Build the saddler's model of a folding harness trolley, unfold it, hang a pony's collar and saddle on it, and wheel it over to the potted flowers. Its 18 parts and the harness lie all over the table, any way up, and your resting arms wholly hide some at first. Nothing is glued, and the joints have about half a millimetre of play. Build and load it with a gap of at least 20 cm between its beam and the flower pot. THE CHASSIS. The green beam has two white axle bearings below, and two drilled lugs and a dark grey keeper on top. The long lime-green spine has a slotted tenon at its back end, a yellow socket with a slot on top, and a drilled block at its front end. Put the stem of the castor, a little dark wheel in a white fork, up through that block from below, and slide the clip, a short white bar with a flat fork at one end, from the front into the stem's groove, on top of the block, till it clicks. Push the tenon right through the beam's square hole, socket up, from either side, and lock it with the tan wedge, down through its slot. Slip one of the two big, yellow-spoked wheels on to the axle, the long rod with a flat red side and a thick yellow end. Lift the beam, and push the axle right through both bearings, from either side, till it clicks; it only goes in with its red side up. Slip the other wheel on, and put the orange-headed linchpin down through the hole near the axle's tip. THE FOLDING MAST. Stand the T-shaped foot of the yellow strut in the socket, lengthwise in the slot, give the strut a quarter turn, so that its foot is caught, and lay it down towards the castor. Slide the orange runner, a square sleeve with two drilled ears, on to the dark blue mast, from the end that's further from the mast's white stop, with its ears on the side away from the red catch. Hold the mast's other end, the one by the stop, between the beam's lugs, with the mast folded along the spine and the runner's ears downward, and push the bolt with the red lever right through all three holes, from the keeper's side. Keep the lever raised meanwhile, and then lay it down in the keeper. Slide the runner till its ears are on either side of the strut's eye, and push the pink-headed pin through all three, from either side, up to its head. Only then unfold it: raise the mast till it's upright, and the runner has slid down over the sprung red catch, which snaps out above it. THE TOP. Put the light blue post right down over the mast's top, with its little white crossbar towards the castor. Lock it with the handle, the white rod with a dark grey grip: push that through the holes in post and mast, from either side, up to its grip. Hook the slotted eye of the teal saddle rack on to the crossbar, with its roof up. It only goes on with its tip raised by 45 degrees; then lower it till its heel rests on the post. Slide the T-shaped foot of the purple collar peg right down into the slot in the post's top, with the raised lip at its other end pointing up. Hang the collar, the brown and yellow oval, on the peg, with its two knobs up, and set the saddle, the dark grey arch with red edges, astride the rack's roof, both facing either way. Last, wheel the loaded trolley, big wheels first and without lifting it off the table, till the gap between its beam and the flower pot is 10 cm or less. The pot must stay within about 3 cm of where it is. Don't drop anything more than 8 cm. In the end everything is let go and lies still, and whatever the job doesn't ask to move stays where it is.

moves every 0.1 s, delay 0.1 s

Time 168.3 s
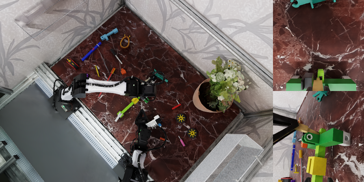C578 R510773275501533595533589469017 L514770307528592528568502427011

L502498498498500496490
L502498498498500497490
L502498498
L502498498
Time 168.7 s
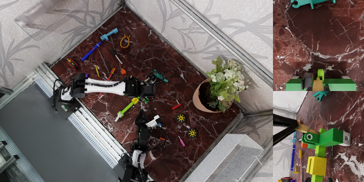C578 R510773275501533595533589469017 L513770307529591528568501427011

L502498498
L502498498
L501498498
L501498498
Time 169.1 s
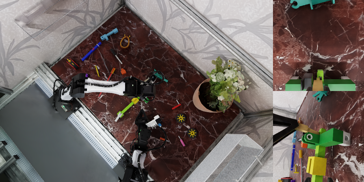C578 R510773275501533595533589469017 L514770307530591528568500427011

L501498498
L500498499
L500498500
L500498501
